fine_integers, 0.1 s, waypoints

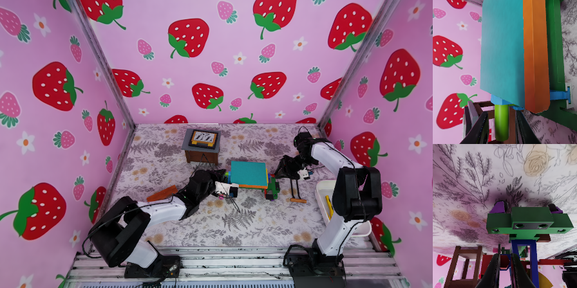R 340 -214 97, 4 50 -87, -100 8 0, 15. L 322 33 138, 72 -58 -38, -44 4 -90, 29. Camera -122 61 885, 64 0 -77, -1 -100 -1
34020,-21351,9677,-18409,19954,4955,1495,32227,3287,13849,-12686,19821,-14987,2925

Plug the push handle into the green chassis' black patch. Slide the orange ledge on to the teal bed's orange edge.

33069,-23841,12125,-19528,19003,3882,7956,30753,5292,16349,-12845,19777,-14942,2912
